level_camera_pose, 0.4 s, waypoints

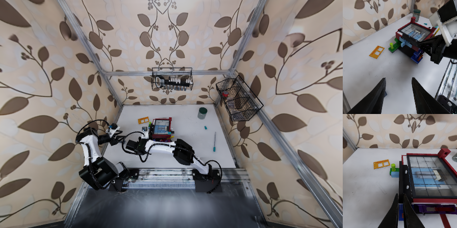R -196 735 397, 5 46 89, 100 -2 -4, 8. L -377 673 365, 61 56 56, 67 0 -74, 51. Camera 896, -2 77 64, 100 2 0
R451684349505546589600498496008 L406668341561556556567500426051

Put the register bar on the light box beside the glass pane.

R451684351505554584600500493000 L406668341561556556567501426052
